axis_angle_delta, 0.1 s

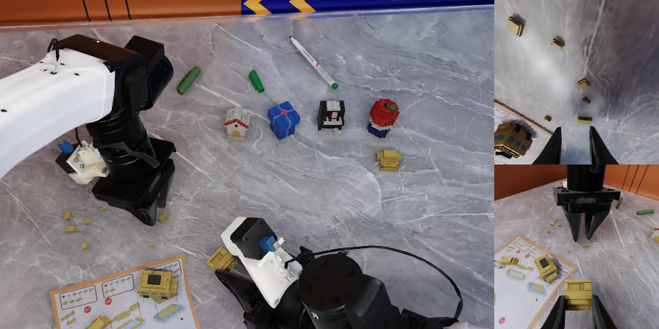R 240 19 86, 59 69 -42, 77 -64 1, 26. L 347 129 34, -15 -15 -98, 92 -39 -8, 28. Camera -13 17 703, 54 -2 -84, -1 -100 2

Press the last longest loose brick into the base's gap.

right rotation: -0.81 0.58 -0.10 0.1; gripper: 0.0
left position: 0.6 -1.1 0.1; rotation: -0.87 -0.31 0.40 1.4; gripper: 2.8
